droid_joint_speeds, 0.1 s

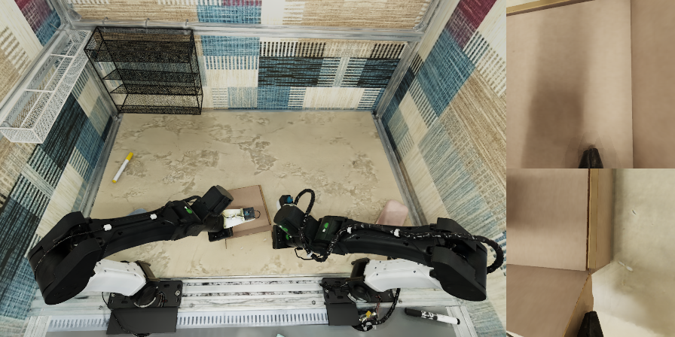R joints 61 67 29 -20 8 51, 154 -72 60, 36 40 -84, 19 -92 -35, 0. L joints -51 74 35 -20 0 33, 192 70 65, 32 -41 -86, -95 -18 -27, 0. Camera -163 27 882, 57 -3 -82, -2 -100 3

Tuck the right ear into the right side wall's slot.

[-0.11, -0.07, 0.02, -0.12, -0.07, -0.09, 1.00, 0.00, 0.00, 0.00, 0.00, 0.00, 0.00, 1.00]
